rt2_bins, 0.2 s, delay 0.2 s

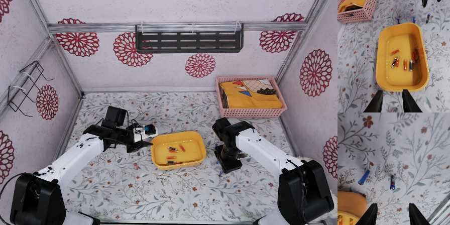R 246 -201 97, -3 -1 -100, -96 -30 3, 43. L 319 107 178, 28 -69 -67, -96 -14 -26, 28. Camera -105 1 882, 63 3 -78, 2 -100 -3

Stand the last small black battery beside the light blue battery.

0 128 129 128 128 129 129 127 128 128 128 128 128 128 173
